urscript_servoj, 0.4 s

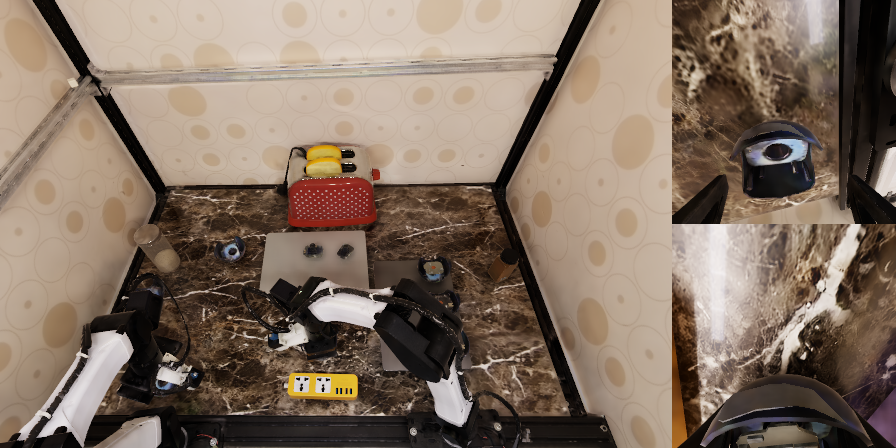R joints 56 112 75 -53 0 -43, 201 -17 21, 0 0 -100, 99 15 0, 72. L joints 3 62 37 -68 -10 111, 126 348 66, -8 17 -98, -95 27 13, 87. Camera -110 -72 903, 61 0 -79, -4 -100 -3
servoj([0.9850, 1.9583, 1.3104, -0.9306, 0.0054, -0.7529]) # right
rq_move(58) # right
servoj([0.0522, 1.0813, 0.6454, -1.1856, -0.1753, 1.9443]) # left
rq_move(15) # left

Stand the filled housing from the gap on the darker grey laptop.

servoj([0.9831, 1.9386, 1.3385, -0.9775, 0.0056, -0.7484]) # right
rq_move(85) # right
servoj([0.0996, 1.0276, 0.4574, -0.9297, -0.1874, 1.9837]) # left
rq_move(19) # left
